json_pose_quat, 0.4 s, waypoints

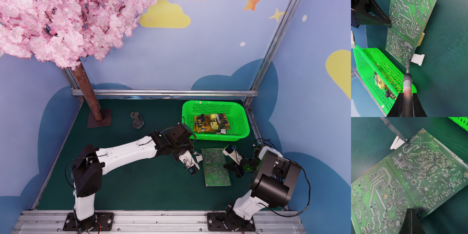R 235 -320 50, 24 64 -73, 80 -56 -22, 0. L 262 -140 147, 25 -56 -79, -30 73 -62, 14. Camera -125 -54 879, 63 -1 -77, 0 -100 1
{"right": {"position": [0.235, -0.320, 0.050], "rotation": [0.255, -0.842, -0.394, -0.264], "gripper": 0.000}, "left": {"position": [0.262, -0.140, 0.147], "rotation": [0.069, -0.186, 0.927, -0.318], "gripper": 0.014}}

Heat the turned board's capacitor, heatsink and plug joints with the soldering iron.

{"right": {"position": [0.229, -0.324, 0.073], "rotation": [0.251, -0.847, -0.399, -0.245]}, "left": {"position": [0.259, -0.112, 0.204], "rotation": [0.087, -0.208, 0.905, -0.360], "gripper": 0.000}}
